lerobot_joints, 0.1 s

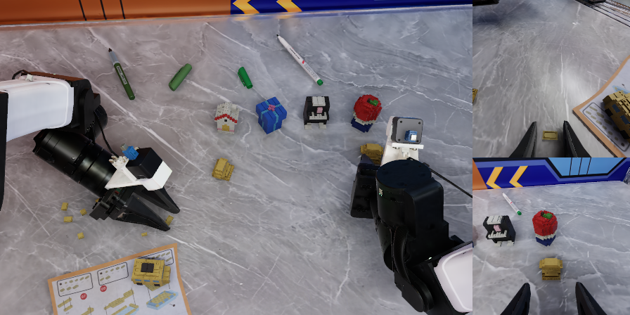R joints 25 104 29 46 26 13, 397 -208 51, 90 -8 -42, -8 -100 1, 46. L joints -10 139 94 -72 59 119, 332 102 16, -38 -80 -47, -91 41 3, 27. Camera -13 17 703, 54 -2 -84, -1 -100 2
{"right_j1.pos": 24.6, "right_j2.pos": 103.6, "right_j3.pos": 29.1, "right_j4.pos": 45.5, "right_j5.pos": 26.0, "right_j6.pos": 13.1, "right_grip.pos": 50, "left_j1.pos": -10.3, "left_j2.pos": 138.8, "left_j3.pos": 93.8, "left_j4.pos": -71.9, "left_j5.pos": 59.1, "left_j6.pos": 119.3, "left_grip.pos": 30}

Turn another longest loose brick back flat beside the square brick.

{"right_j1.pos": 24.6, "right_j2.pos": 103.6, "right_j3.pos": 29.1, "right_j4.pos": 45.5, "right_j5.pos": 26.0, "right_j6.pos": 13.1, "right_grip.pos": 51, "left_j1.pos": -10.2, "left_j2.pos": 138.8, "left_j3.pos": 93.4, "left_j4.pos": -70.6, "left_j5.pos": 58.4, "left_j6.pos": 119.4, "left_grip.pos": 30}
